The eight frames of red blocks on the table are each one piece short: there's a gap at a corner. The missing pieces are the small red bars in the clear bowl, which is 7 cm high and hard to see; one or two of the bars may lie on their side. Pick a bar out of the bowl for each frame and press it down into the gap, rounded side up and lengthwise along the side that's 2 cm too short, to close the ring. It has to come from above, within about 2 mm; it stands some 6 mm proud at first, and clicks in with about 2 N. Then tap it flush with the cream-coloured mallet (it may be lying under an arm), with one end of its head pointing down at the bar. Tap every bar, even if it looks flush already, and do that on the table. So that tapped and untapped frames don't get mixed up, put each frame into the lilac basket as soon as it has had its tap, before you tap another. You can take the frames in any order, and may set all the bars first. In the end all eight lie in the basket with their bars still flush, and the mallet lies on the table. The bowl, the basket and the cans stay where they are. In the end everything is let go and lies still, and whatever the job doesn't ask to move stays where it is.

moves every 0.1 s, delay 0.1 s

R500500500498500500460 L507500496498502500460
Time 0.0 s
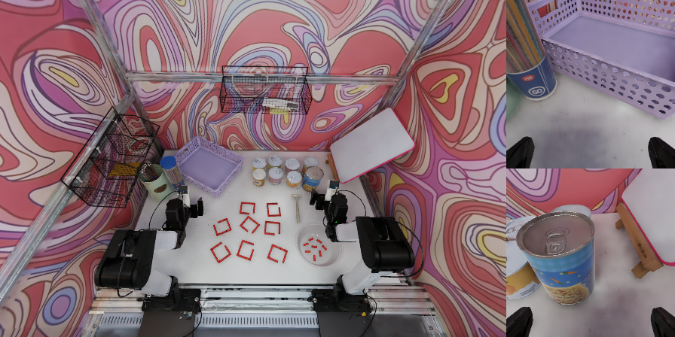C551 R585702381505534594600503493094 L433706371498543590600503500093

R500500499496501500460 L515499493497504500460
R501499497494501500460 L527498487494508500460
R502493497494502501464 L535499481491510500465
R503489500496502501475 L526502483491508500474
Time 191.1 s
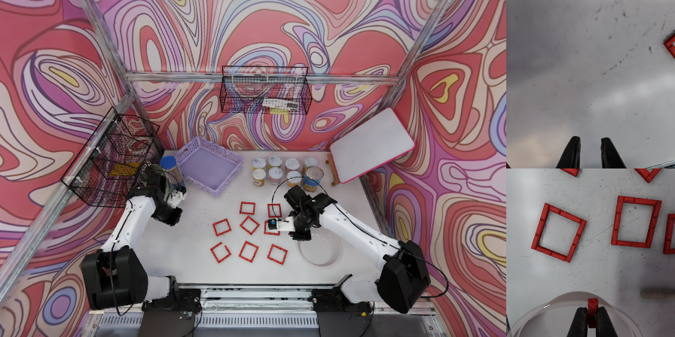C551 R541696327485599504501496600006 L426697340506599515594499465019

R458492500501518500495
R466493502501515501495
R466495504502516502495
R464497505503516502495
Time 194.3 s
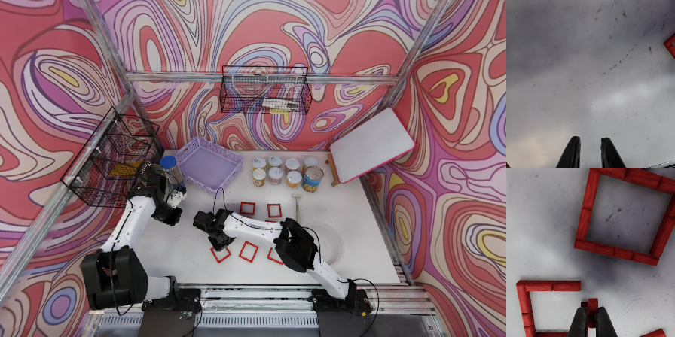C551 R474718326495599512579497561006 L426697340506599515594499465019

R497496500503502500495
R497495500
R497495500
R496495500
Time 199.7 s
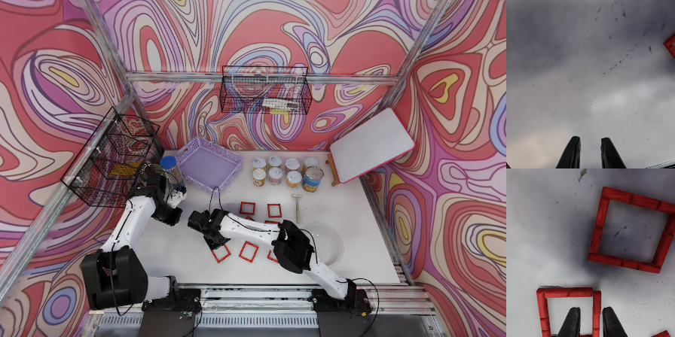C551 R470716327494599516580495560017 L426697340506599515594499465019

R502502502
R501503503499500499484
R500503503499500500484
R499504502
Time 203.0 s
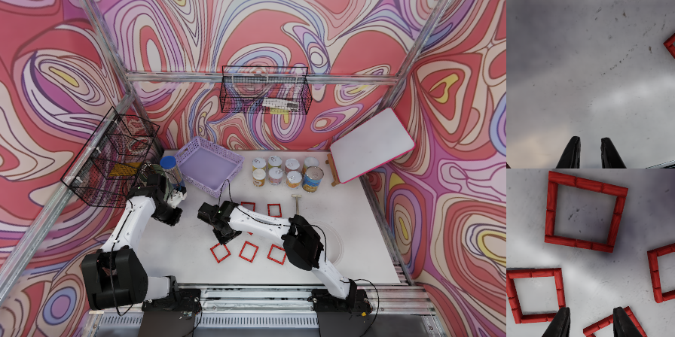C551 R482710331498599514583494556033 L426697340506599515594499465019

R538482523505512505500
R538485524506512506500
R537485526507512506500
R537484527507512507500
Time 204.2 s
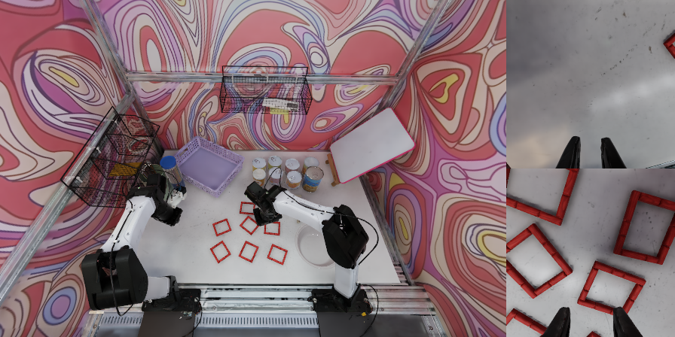C551 R518708348499598518596496529033 L426697340506599515594499465019

R536493521507507504500
R541493525508509504500
R540493526508509504500
R538494525508509504500
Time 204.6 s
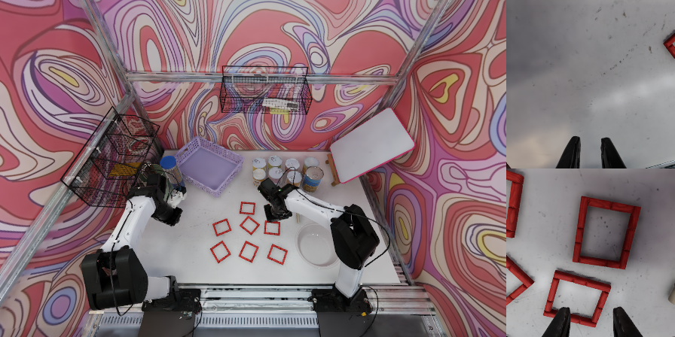C551 R530709352500598520598496520033 L426697340506599515594499465019

R523493519507505504500
R524494518508506503500
R526494519508507504500
R531495520508508503500
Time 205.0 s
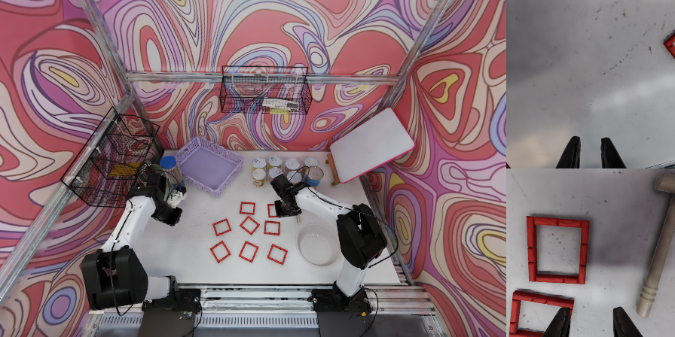C551 R539711357500597522599497512033 L426697340506599515594499465019

R527494519507508503500
R521494517508506503500
R516495514507505503500
R515495513507505503500
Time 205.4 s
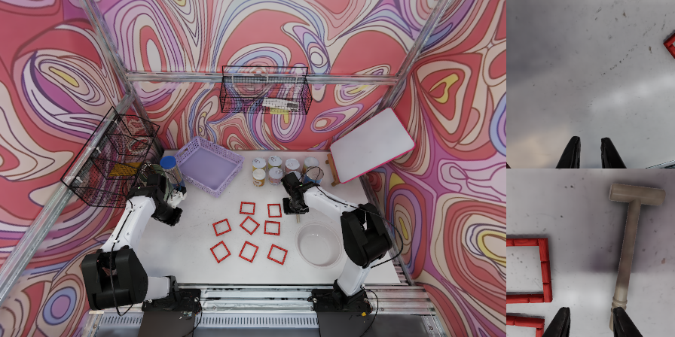C551 R548713362502597524600497504033 L426697340506599515594499465019

R514494513507505503500
R512494512507504502500
R509494509506503502500
R509493509506503502500
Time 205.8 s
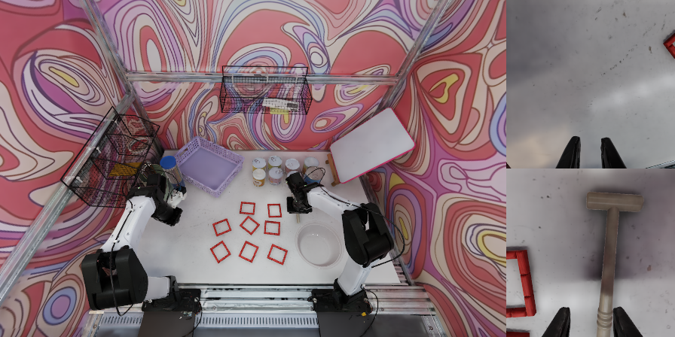C551 R552715364502596526600498499033 L426697340506599515594499465019

R509494509505503502500
R510494509505503502500
R508494508505503502500
R505494506505502502500
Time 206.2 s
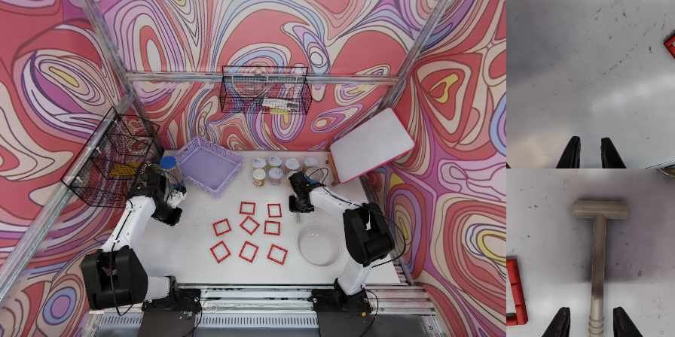C551 R555715365503596528600498497033 L426697340506599515594499465019

R502494504504501501500
R502494504504501501500
R502493504504501501500
R501493504504501501500
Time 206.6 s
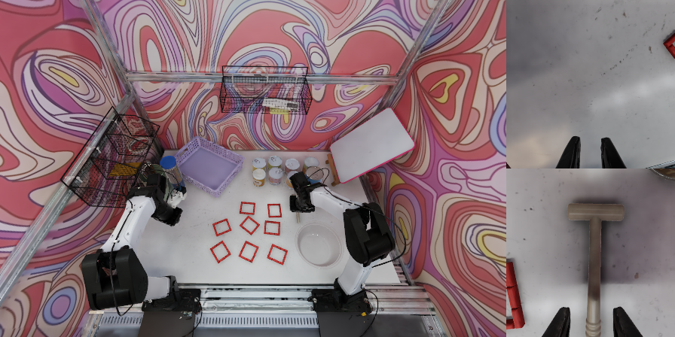C551 R555715366503596528600499496033 L426697340506599515594499465019

R501493503503501501500
R502493503503501501500
R502495502
R501498501
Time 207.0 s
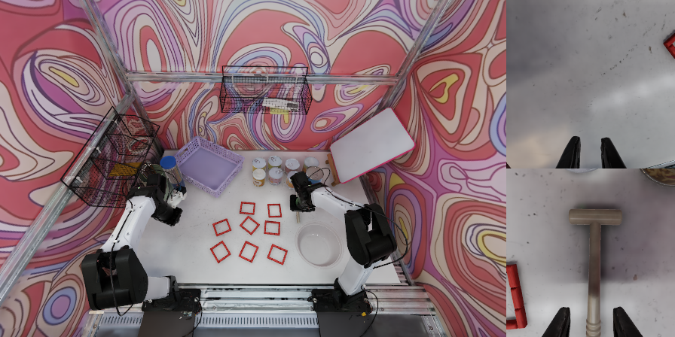C551 R556714367502595530600500496033 L426697340506599515594499465019

hold
hold
hold
R500508500
R501514500
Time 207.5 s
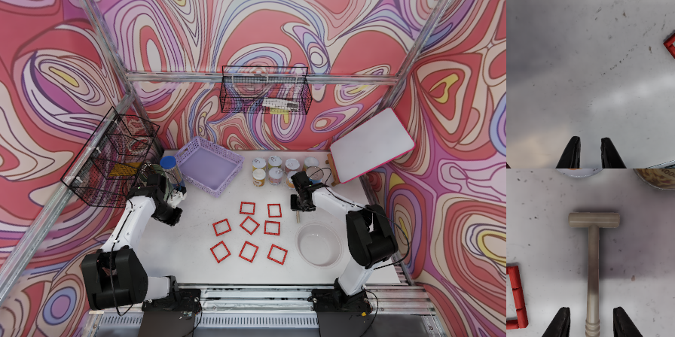C551 R556713367501595531600500495033 L426697340506599515594499465019

R501516500
R501517501
R500516502
R501518501
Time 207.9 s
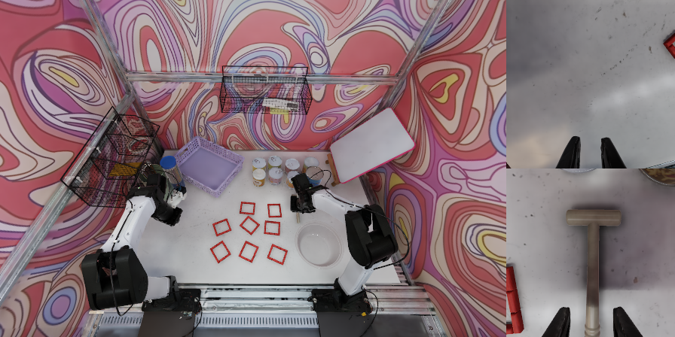C551 R556716367501595533600501495033 L426697340506599515594499465019

R501519501
R501516500
R501516500
R501516500
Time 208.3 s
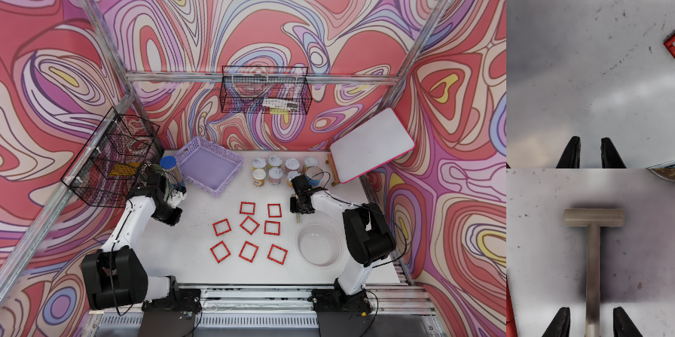C551 R556718367501594533600501495033 L426697340506599515594499465019

R501516499
R501514499
R501512499
R501510499498500499490
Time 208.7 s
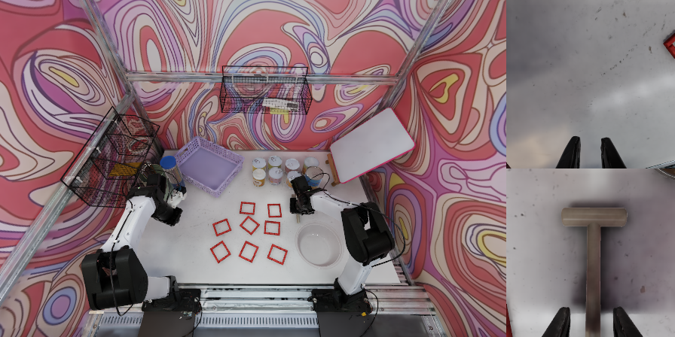C551 R556720367501594533600501495033 L426697340506599515594499465019

R501511498497500499490
R501511498497500499494
R501509498
R501504499
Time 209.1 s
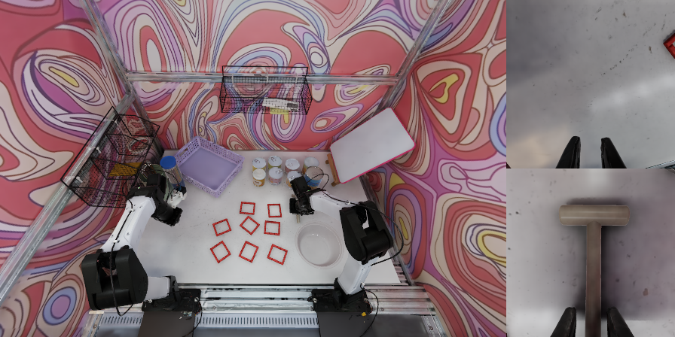C551 R556722367501595532600500495023 L426697340506599515594499465019

hold
R500500500500500500477
R499500500500500500477
R499500500500500500489
